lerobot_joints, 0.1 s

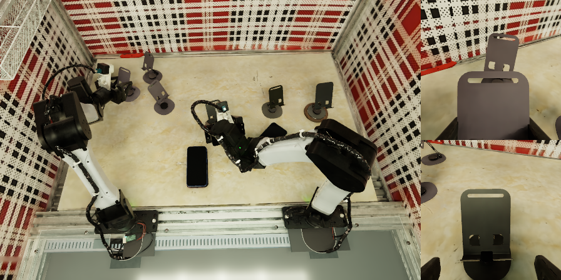R joints 56 98 44 21 36 20, 320 -9 97, 87 22 -44, 26 -97 2, 90. L joints 20 120 62 36 48 16, 518 363 99, 84 -49 -25, -50 -86 2, 58. Camera -143 24 829, 47 0 -88, -2 -100 -2
{"right_j1.pos": 55.9, "right_j2.pos": 98.2, "right_j3.pos": 43.7, "right_j4.pos": 21.2, "right_j5.pos": 36.3, "right_j6.pos": 20.0, "right_grip.pos": 96, "left_j1.pos": 20.4, "left_j2.pos": 120.0, "left_j3.pos": 61.9, "left_j4.pos": 36.4, "left_j5.pos": 48.1, "left_j6.pos": 15.7, "left_grip.pos": 62}

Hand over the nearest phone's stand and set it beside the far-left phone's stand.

{"right_j1.pos": 53.3, "right_j2.pos": 102.8, "right_j3.pos": 46.2, "right_j4.pos": 24.6, "right_j5.pos": 33.5, "right_j6.pos": 18.3, "right_grip.pos": 96, "left_j1.pos": 20.4, "left_j2.pos": 122.2, "left_j3.pos": 61.8, "left_j4.pos": 36.0, "left_j5.pos": 47.4, "left_j6.pos": 17.8, "left_grip.pos": 18}
